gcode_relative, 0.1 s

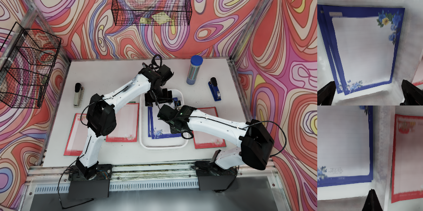R 191 -141 105, 31 -15 -94, 4 -98 18, 0. L 314 -45 123, 2 -22 -98, 2 -98 22, 91. Camera -128 -10 900, 49 -3 -87, -3 -100 1

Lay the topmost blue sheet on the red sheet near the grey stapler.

T2 G91 G1 X0.0 Y0.1 Z-0.7 A0.1 B0.1 C0.1 S91.4
